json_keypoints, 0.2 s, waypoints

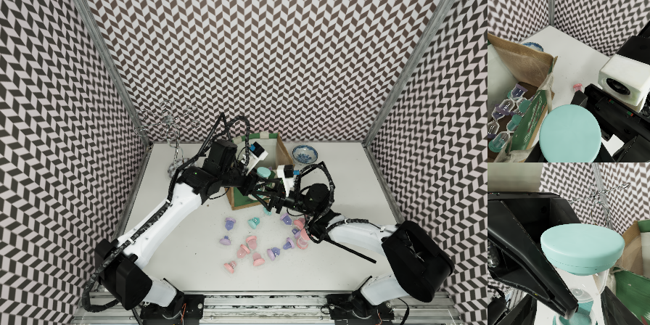R 291 22 258, 34 93 9, 89 -29 -35, 58. L 308 13 288, 33 -77 -54, -85 -50 19, 35. Camera -112 62 883, 63 1 -77, 0 -100 -1
{"right": {"points": [250.4, -90.1, 246.9, 256.7, 33.4, 271.9, 326.1, 10.8, 244.6]}, "left": {"points": [268.0, 105.3, 353.4, 284.8, -1.0, 293.6, 331.4, 26.4, 283.2]}}

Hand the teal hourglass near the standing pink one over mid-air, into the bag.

{"right": {"points": [226.3, -108.8, 238.4, 242.9, 16.1, 245.5, 311.2, -16.3, 225.3]}, "left": {"points": [265.2, 108.1, 358.3, 290.1, 4.8, 299.3, 321.9, 23.4, 292.2]}}
